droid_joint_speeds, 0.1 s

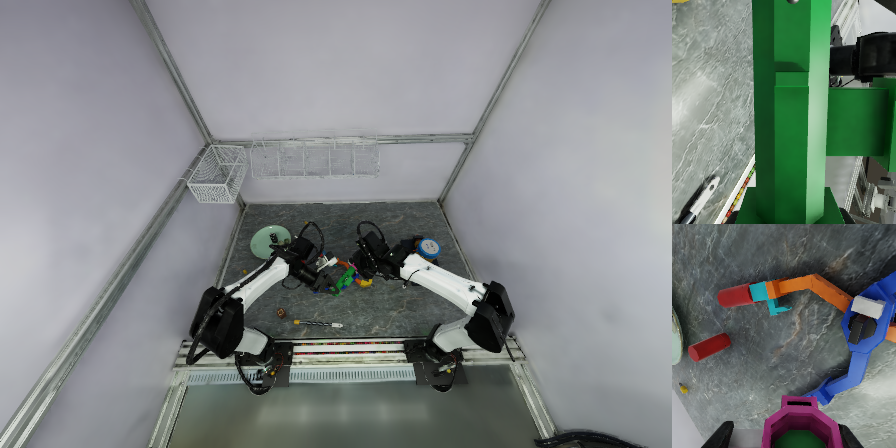R joints 45 85 68 -40 -1 85, 271 -31 160, 38 41 -83, -54 -63 -56, 47. L joints -28 84 56 -50 56 -2, 171 54 152, -31 -78 -54, -37 -42 83, 39. Camera -108 38 889, 62 0 -78, -2 -100 -1

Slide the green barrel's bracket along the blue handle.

[0.07, -0.04, -0.01, 0.01, -0.18, 0.04, 0.97, 0.00, 0.00, 0.00, 0.01, 0.00, 0.00, 1.00]
